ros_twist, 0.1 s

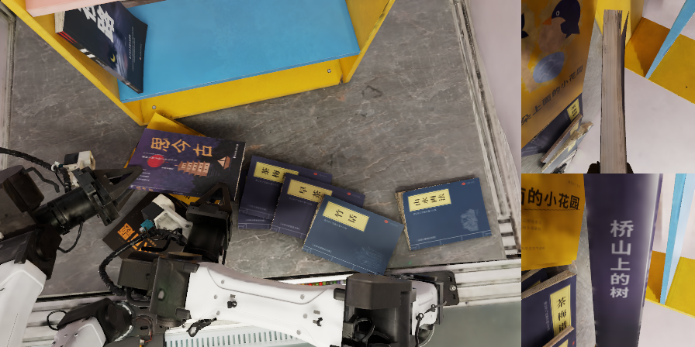R 229 60 152, 83 -24 -50, 49 -11 87, 12. L 274 217 146, 49 -79 -37, 49 -11 87, 12. Camera 142 -7 756, 18 -1 -98, -9 -100 0

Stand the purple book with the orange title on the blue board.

right_twist: {linear: {x: 0.002, y: -0.005, z: -0.003}, angular: {x: 0.00, y: 0.00, z: 0.00}}
right_gripper: {position: 0.000}
left_twist: {linear: {x: 0.000, y: 0.000, z: 0.000}, angular: {x: 0.03, y: 0.00, z: 0.00}}
left_gripper: {position: 0.000}
